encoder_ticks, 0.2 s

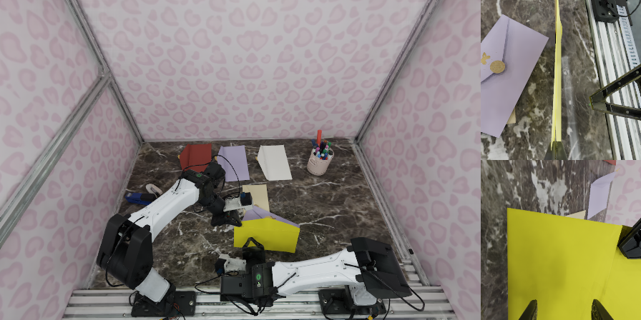R joints 89 101 67 -49 57 -9, 143 20 129, 83 6 -55, 55 6 83, 41. L joints -28 91 70 -62 43 60, 210 62 156, -26 -64 -72, -96 10 26, 1. Camera -114 55 890, 63 0 -77, -1 -100 0
3065,3194,2809,1485,2694,1941,41,1725,3085,2845,1341,2536,2728,1

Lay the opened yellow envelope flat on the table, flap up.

3065,3194,2809,1486,2694,1941,41,1724,3065,2866,1325,2566,2722,0
